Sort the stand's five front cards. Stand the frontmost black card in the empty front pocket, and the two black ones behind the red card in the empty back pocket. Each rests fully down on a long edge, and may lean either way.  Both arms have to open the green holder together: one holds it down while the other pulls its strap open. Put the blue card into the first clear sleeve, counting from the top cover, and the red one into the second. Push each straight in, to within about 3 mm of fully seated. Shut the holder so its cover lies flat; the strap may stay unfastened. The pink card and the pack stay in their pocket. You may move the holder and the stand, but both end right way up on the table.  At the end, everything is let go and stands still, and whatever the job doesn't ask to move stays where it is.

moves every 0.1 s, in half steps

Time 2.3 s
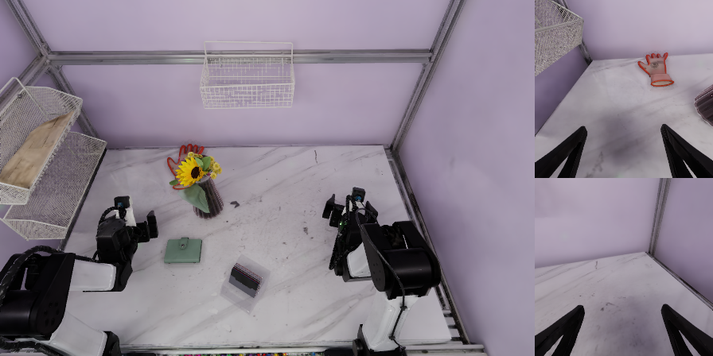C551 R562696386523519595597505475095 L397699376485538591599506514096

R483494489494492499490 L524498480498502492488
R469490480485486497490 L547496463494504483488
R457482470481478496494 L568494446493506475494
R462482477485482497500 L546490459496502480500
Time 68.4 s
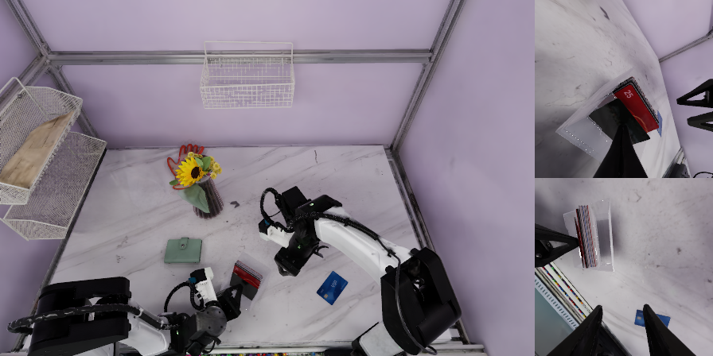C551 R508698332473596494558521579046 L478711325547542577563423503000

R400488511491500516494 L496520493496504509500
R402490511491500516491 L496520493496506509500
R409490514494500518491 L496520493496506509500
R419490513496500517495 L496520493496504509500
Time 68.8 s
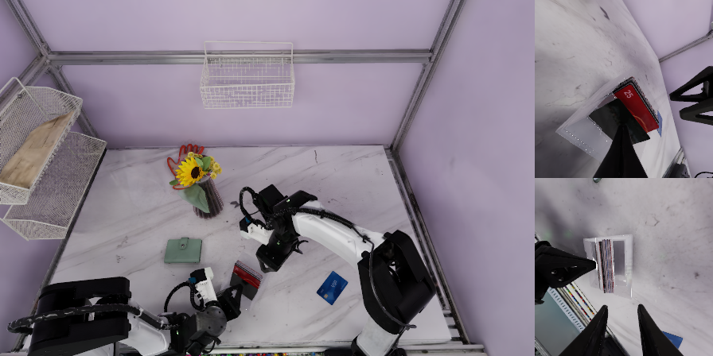C551 R496698333469595489556527578035 L478711325547542577563423503000

R431490511495500515500 L496520493496504509500
R449488509497500513500 L496520493496504509500
R459496507499500513500 L496520493496506509500
R466502505500498510500 L496520493496506509500
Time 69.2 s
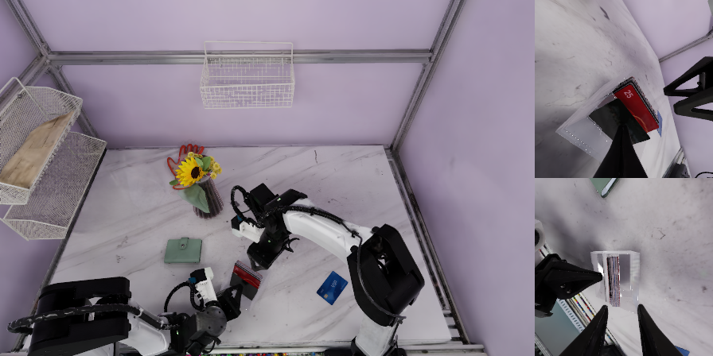C551 R490699335466593488556530578035 L478711325547542577563423503000

R466506503500498510500 L496520493496504509500
R467512501498498509500 L496520493496504509500
R471510500497498507500 L496520493496506509500
R477512499497498507500 L496520493496504509500
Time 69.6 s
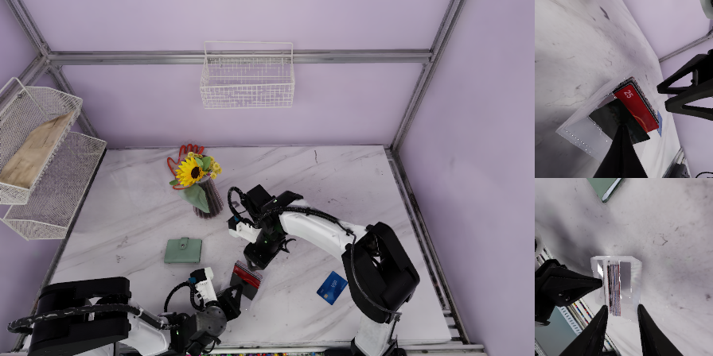C551 R488701335466593489555530578035 L478711325547542577563423503000

R481514498499498506500 L496520493496506509500
R483512498499498506500 L496520493496506509500
R485512495497498505500 L496520493496504509500
R487508495497498505500 L496520493496504509500
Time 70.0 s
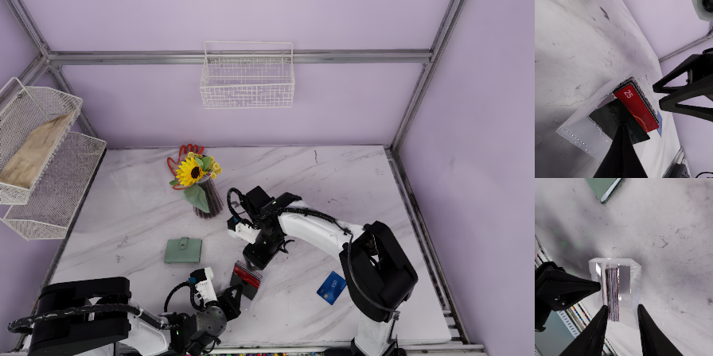C551 R487702336465593489555530578035 L478711325547542577563423503000

R486506493497498505500 L496520493496506509500
R488502492497498505500 L496520493496506509500
R488502492497498505500 L496520493496504509500
R488502492497498505500 L496520493496504509500
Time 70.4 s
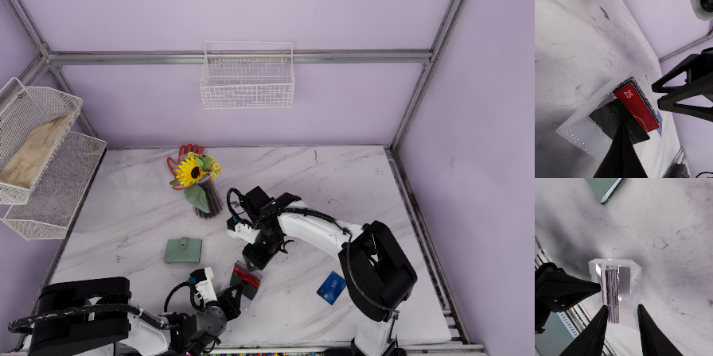C551 R487702336464593489555530578035 L478711325547542577563423503000

R490502492 L496520493496504509500
R493502495 L496520493496506509500
R498502498 L496520493496506509500
L496520493496506509500
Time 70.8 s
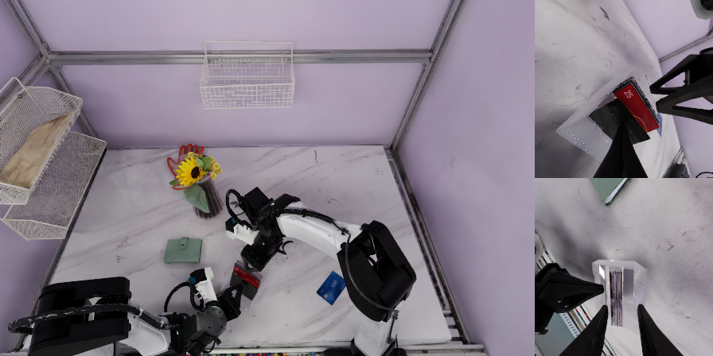C551 R486703335463592488554532578035 L478711325547542577563423503000

L496520493496506509500
L496520493496506509500
L496520493496504509500
R502500500500500500491 L496520493496506509500
R502500500500500500491 L496520493496504509500
R500500500500500500495 L496520493496504509500
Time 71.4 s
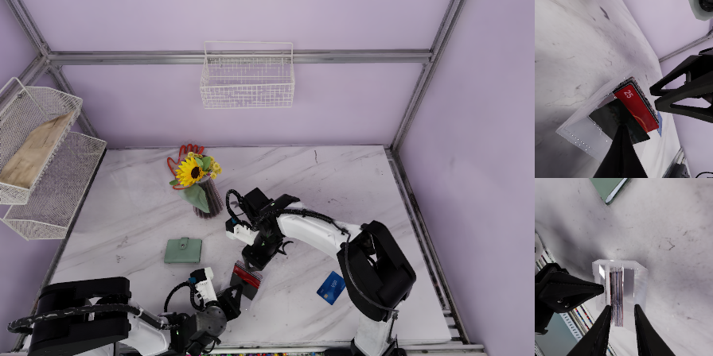C551 R486703335463592488554532578027 L478711325547542577563423503000

L496520493496506509500
L496520493496504509500
L496520493496504509500
L496520493496506509500
L496520493496504509500
L496520493496506509500
L496520493496506509500
L496520493496504509500
L496520493496504509500
L496520493496504509500
L496520493496506509500
L496520493496504509500
L496520493496506509500
L496520493496506509500
L496520493496506509500
L496520493496504509500
R494506493 L496520493496504509500
R489510488 L496520493496504509500
R491512486 L496520493496504509500
R492518483 L496520493496504509500
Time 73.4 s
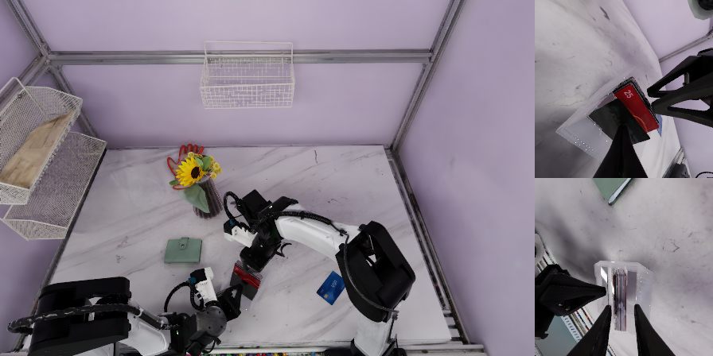C551 R484704334462592488553532578026 L478711325547542577563423503000

R497520488 L496520493496506509500
R498520490 L496520493496506509500
R496520491 L496520493496506509500
R496522491 L496520493496504509500
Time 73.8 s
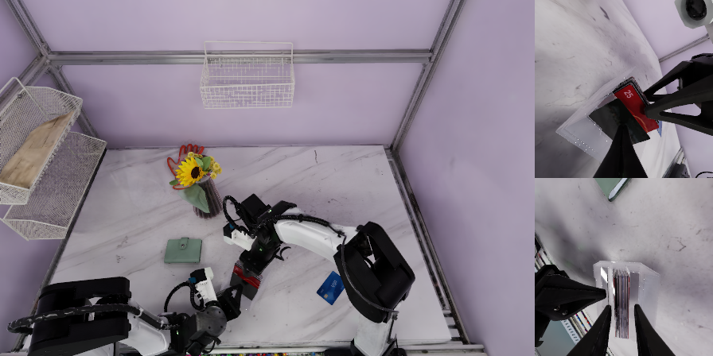C551 R484706332462592488553533578026 L478711325547542577563423503000

R496522491 L496520493496504509500
R499520494 L496520493496504509500
R501514496 L496520493496506509500
R501510496 L496520493496506509500
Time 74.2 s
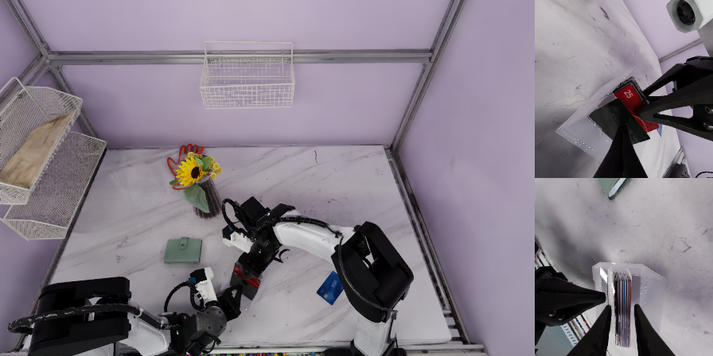C551 R483708332462592488553533578026 L478711325547542577563423503000

R503510495 L496520493496504509500
R503508495 L496520493496504509500
R503508495 L496520493496504509500
R503508495 L496520493496506509500
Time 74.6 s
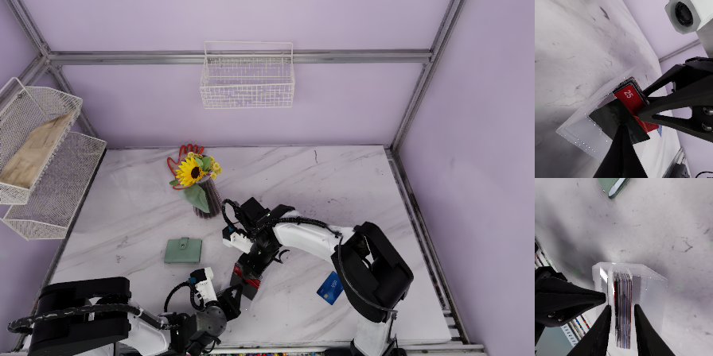C551 R483708332462592488553533578026 L478711325547542577563423503000

R503506497 L496520493496506509500
R504504499 L496520493496504509500
L496520493496504509500
L496520493496506509500
L496520493496506509500
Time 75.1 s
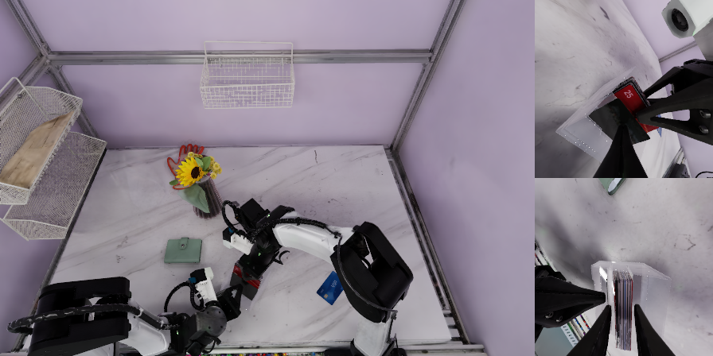C551 R483709331463592487554533578026 L478711325547542577563423503000

L496520493496504509500
L496520493496504509500
R503502503 L496520493496504509500
R503504505 L496520493496506509500
R506504509 L496520493496504509500
R506506511 L496520493496506509500
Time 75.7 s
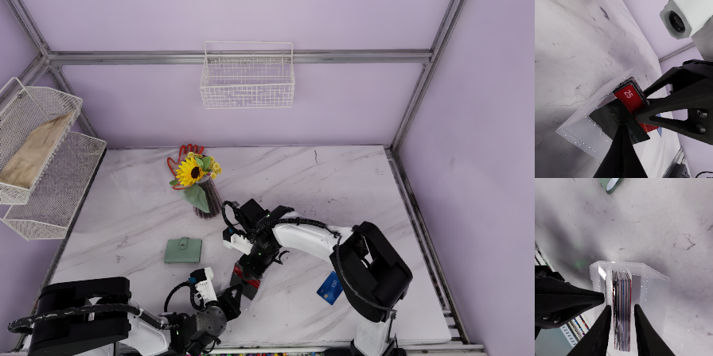C551 R483709331463592487554532578026 L478711325547542577563423503000

R506506511 L496520493496504509500
R507504513 L496520493496506509500
R507502513 L496520493496504509500
R507502513 L496520493496506509500
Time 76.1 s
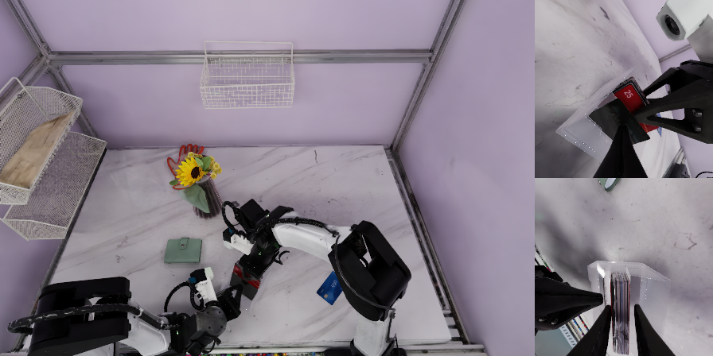C551 R483710331463592487554532578026 L478711325547542577563423503000

R507500513 L496520493496506509500
R506500511 L496520493496504509500
R507500513 L496520493496504509500
R507500513 L496520493496504509500
R506500511 L496520493496504509500
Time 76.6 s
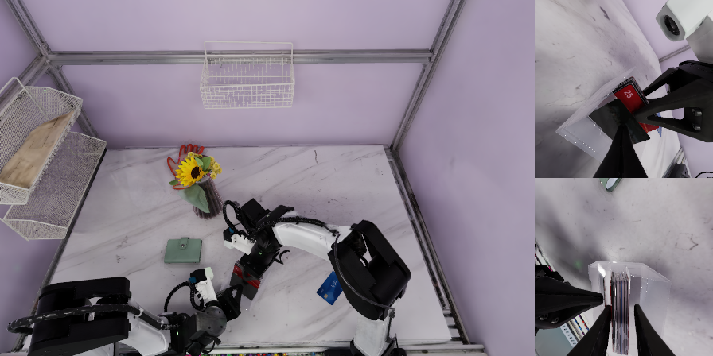C551 R483710331462591486553534578026 L478711325547542577563423503000

R506500509 L496520493496504509500
R506500509 L496520493496506509500
R506500509 L496520493496504509500
R506500509 L496520493496506509500
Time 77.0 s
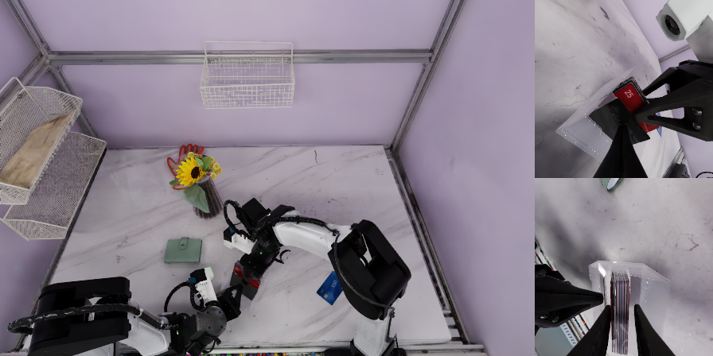C551 R483710332462591485552535578026 L478711325547542577563423503000

R506500509 L496520493496504509500
R504500509 L496520493496506509500
R504500507 L496520493496504509500
R504500507 L496520493496504509500
R504500507 L496520493496504509500
R504500507 L496520493496504509500
R504500507 L496520493496506509500
R504500507 L496520493496506509500
R504500507 L496520493496506509500
R503500505 L496520493496504509500
R503500505 L496520493496504509500
R503500505 L496520493496504509500
R503500505 L494520493496504509500
R503500505 L494520493496504509500
R503500505 L496520493496504509500
R503500505 L494520493496504509500
R503500505 L494520493496504509500
R503500503 L494520491496504509500
R503500503 L494520491496504509500
R501500504 L494520491496504509500
L494520491496504509500
L494520491496504509500
R503494505 L494520491496504509500
R504488507 L494520491496504509500
R506484509 L494520491496504509500
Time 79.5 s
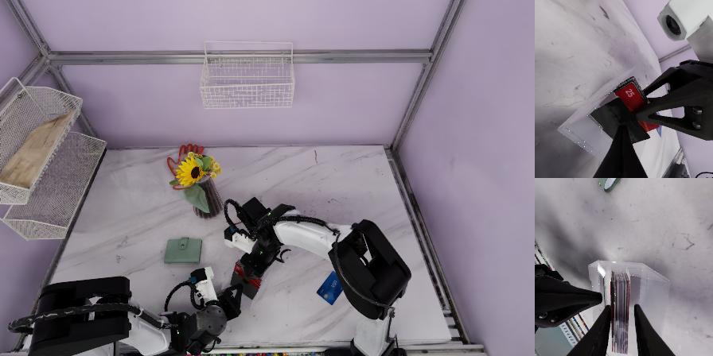C551 R484709332462592486553534578026 L478711325547542577563422503000

R504478509 L494520491496504509500
R504476511 L494520491496504511500
R502472510 L494520491496504511500
R500470510 L492520491496504511500
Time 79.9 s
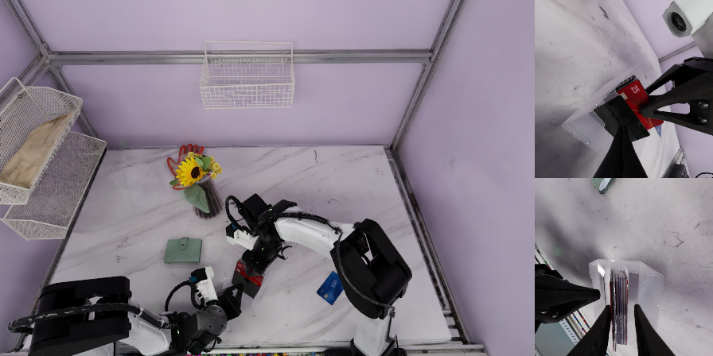C551 R486708334464592486555533577026 L479711325547542577563422504000

R498470509 L492522491496504511500
R495474505501496506500 L492522491496504509500
R492478502501496506500 L492522490496504509500
R492482500502496508500 L492522490496506511500
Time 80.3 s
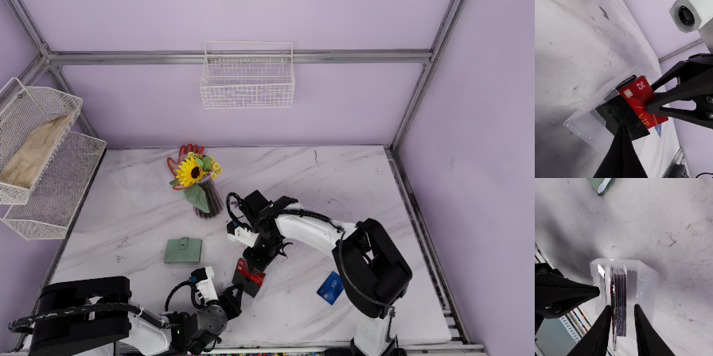C551 R487706335465593486555532577026 L479711325547542577563422504000

R490484500502496508500 L492522490496504511500
R489484498502496508500 L492522490496504511500
R489484498502496508500 L492522490496504509500
R489484498502498508500 L492522491496504509500
R489484498502498508500 L492522491496504511500
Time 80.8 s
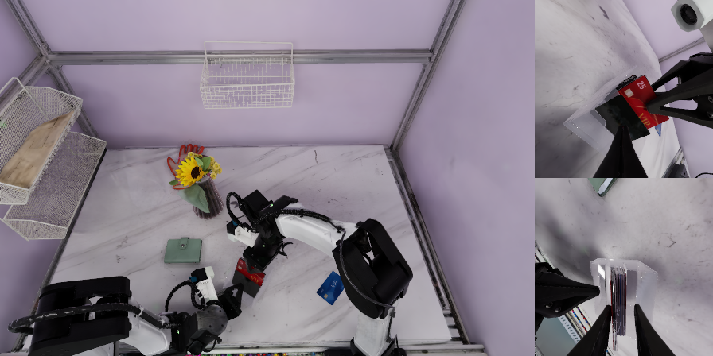C551 R487706335465593487554531578026 L479711325547542577563422504000

R489486498499498506500 L492522490496504511500
R489490496499498506500 L492522490496506511500
R490496494 L492522490496506509500
R492498490495498505500 L492520490496504509500
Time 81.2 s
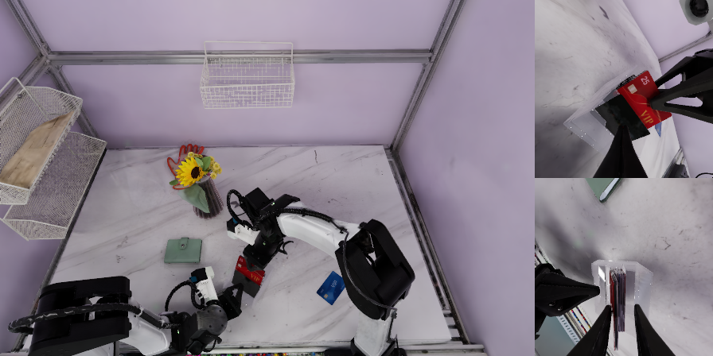C551 R487704336464593489554531578026 L479711325547542577563422504000

R492500490495498505500 L492520490496504509500
R492500490 L494520491498504509500
R492500491 L492522490496504511500
R494500489 L492522490496504511500
R496500491 L492520491496504511500
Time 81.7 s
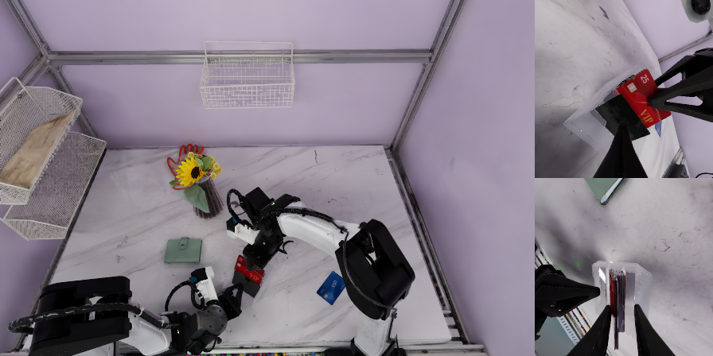C551 R486704336463592489554531578026 L479711325547542577563422504000

R496502491 L492520491496504511500
R497502488 L492522490496504511500
R497502488 L492522490496506511500
R498502490 L492522490496504511500
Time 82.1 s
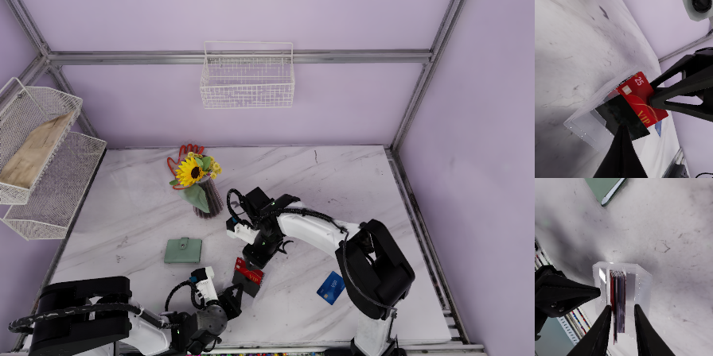C551 R486704336463592489553531579026 L479711325547542577563422504000

R500502490 L492522490496504511500
R500502490 L492522490496504511500
R500502492 L492520491496504511500
R502504491 L492520491496504511500
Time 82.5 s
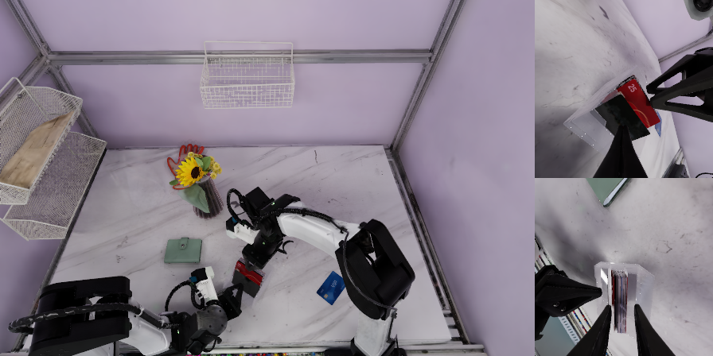C551 R485704336462592488553532578026 L479711325547542577563422504000

R503504493 L492522491496504511500
R503504493 L492522490496504511500
R503504495 L492522490496506511500
R501504496 L492522490496504511500
